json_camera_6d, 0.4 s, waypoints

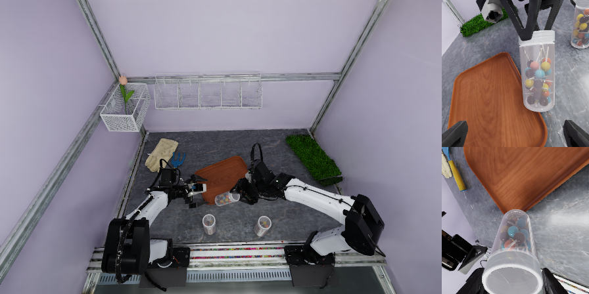R 67 215 810, -66 40 64, 69 67 29, 56. L -69 203 831, 88 9 46, 9 93 -35, 94. Camera 894, 0 -64 -77
{"right": {"position": [0.067, 0.215, 0.810], "rotation": [0.309, -0.632, 0.710, 0.686, 0.666, 0.295], "gripper": 0.056}, "left": {"position": [-0.069, 0.203, 0.831], "rotation": [0.461, -0.349, -0.816, 0.087, 0.933, -0.350], "gripper": 0.094}}

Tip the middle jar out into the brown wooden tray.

{"right": {"position": [0.068, 0.202, 0.816], "rotation": [0.339, -0.623, 0.705, 0.592, 0.724, 0.355], "gripper": 0.043}, "left": {"position": [-0.052, 0.207, 0.833], "rotation": [0.448, -0.356, -0.820, 0.060, 0.927, -0.370], "gripper": 0.094}}
